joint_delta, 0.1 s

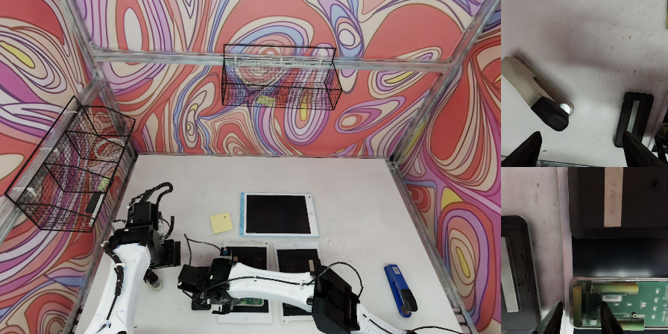R joints 74 144 125 -69 13 76, 179 155 27, 23 -3 -97, -6 -100 2, 37. L joints 6 71 53 -58 0 0, 242 334 126, 24 3 -97, 12 -99 0, 75. Camera -87 114 894, 66 -4 -75, -3 -100 3

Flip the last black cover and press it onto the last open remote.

R467342319656408419540 L500500500500500500501
